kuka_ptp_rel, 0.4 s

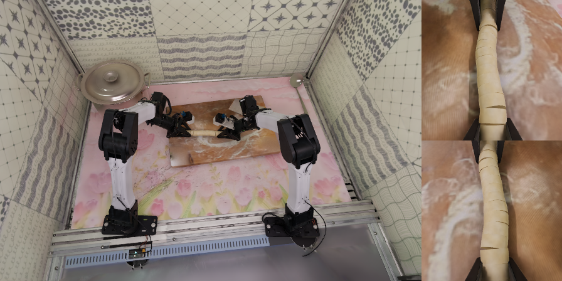R joints 20 121 79 -23 -44 -59, 390 -37 34, 4 76 -65, 100 -3 2, 24. L joints -10 123 83 -41 50 79, 390 106 40, -3 -78 -62, -100 5 -1, 23. Camera -185 20 944, 51 -1 -86, 1 -100 2

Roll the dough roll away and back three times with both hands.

R: PTP_REL {A1 0.00, A2 0.01, A3 0.02, A4 0.02, A5 0.26, A6 0.46}
R: GRIP(22.3)
L: PTP_REL {A1 -0.11, A2 -0.55, A3 -0.70, A4 0.87, A5 -0.26, A6 -0.86}
L: GRIP(22.1)
